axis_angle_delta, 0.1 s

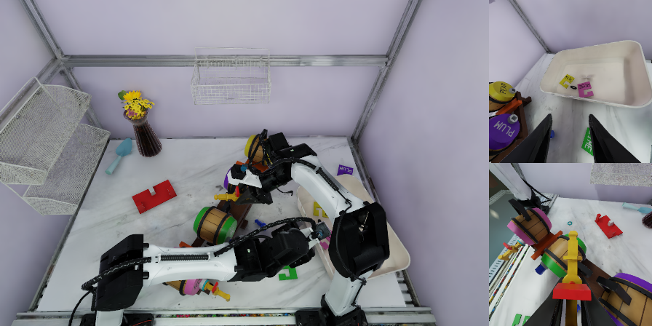R 293 -44 215, -14 79 -59, 99 16 -1, 19. L 191 -228 187, 59 -64 -49, -81 -48 -35, 51. Camera -126 -55 884, 64 -1 -77, -2 -100 0

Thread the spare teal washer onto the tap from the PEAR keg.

right gripper: 0.0
left position: -1.9 3.9 0.9; rotation: 0.48 0.64 0.61 6.2; gripper: 5.2
